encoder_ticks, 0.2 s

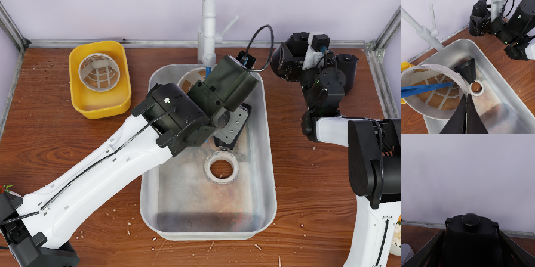R joints 3 130 72 62 -5 1, 610 -256 173, 99 14 4, 14 -99 -2, 86. L joints -50 110 118 -61 -15 -11, 346 -41 281, 56 -26 -79, -54 -84 -10, 3. Camera 5 9 853, 45 -1 -89, 0 -100 1
2083,3523,2869,2751,1989,2055,86,1475,3299,3386,1349,1873,1927,3

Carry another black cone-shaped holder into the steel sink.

2085,3520,2867,2746,1994,2057,45,1477,3299,3386,1349,1871,1924,0
